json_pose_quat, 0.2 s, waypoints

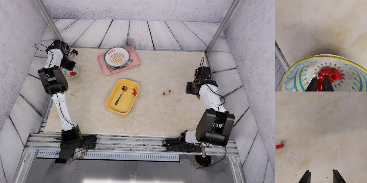R 316 -364 122, 41 -7 -91, -17 -99 0, 29. L 503 459 52, 19 7 -98, -36 -92 -13, 8. Camera -165 -37 951, 48 1 -87, 3 -100 1
{"right": {"position": [0.316, -0.364, 0.122], "rotation": [0.019, 0.974, -0.085, 0.211], "gripper": 0.029}, "left": {"position": [0.503, 0.459, 0.052], "rotation": [0.052, -0.977, 0.188, -0.089], "gripper": 0.008}}

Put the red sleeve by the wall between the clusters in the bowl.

{"right": {"rotation": [0.019, 0.973, -0.084, 0.212], "gripper": 0.030}, "left": {"gripper": 0.022}}
